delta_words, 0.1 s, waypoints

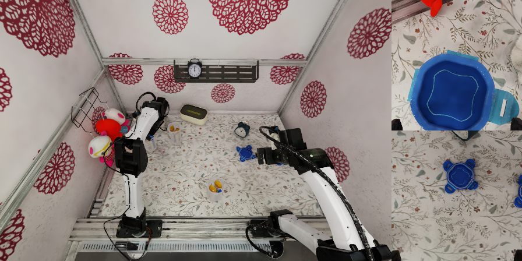R 320 618 379, -5 82 57, 100 0 9, 92. L -258 706 578, -46 87 19, 39 0 92, 93. Camera 879, 0 77 64, 100 0 0

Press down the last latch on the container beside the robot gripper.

R right 0 tipnear 1 tipright 1 open 1 L right 1 down 6 away 3 tipaway 0 open 1
